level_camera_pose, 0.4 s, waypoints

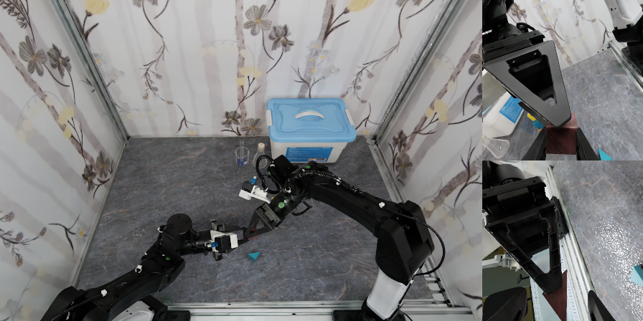R 33 702 322, -72 53 -45, 27 81 52, 58. L 9 707 315, 97 12 22, 13 51 -85, 29. Camera 905, 0 77 63, 100 0 0
R508676331428553455527581552058 L502677329597512522513551415029

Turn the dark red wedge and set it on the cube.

R519669338426553459535583545059 L500677330596514523513548414022
